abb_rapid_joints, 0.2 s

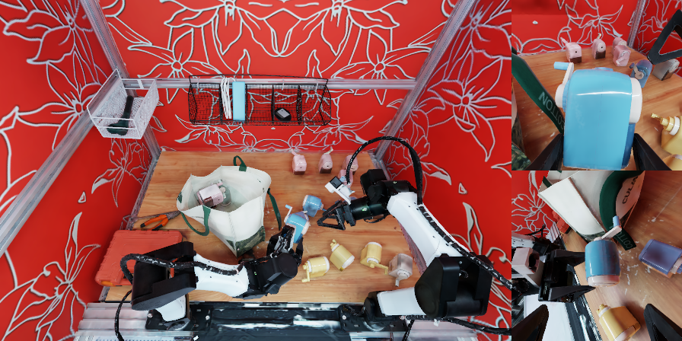R joints 3 81 67 -70 -56 -33, 240 -152 217, 2 84 -55, 64 -43 -63, 90. L joints -75 92 38 31 -47 -22, 208 -53 147, 86 -43 -27, -43 -90 7, 62. Camera -135 67 880, 65 0 -76, 0 -100 0
T_ROB_R: MoveAbsJ [2.8,81.1,67.3,-70.3,-55.9,-33.3], vmax, fine, tool0;
T_ROB_R: g_MoveTo 89.6;
T_ROB_L: MoveAbsJ [-74.7,92.2,38.1,31.1,-46.5,-21.5], vmax, fine, tool0;
T_ROB_L: g_MoveTo 62.2;

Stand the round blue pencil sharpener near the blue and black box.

T_ROB_R: MoveAbsJ [2.7,81.4,67.6,-70.9,-55.8,-33.5], vmax, fine, tool0;
T_ROB_R: g_MoveTo 90.5;
T_ROB_L: MoveAbsJ [-76.0,93.3,37.3,38.5,-49.2,-21.0], vmax, fine, tool0;
T_ROB_L: g_MoveTo 21.7;
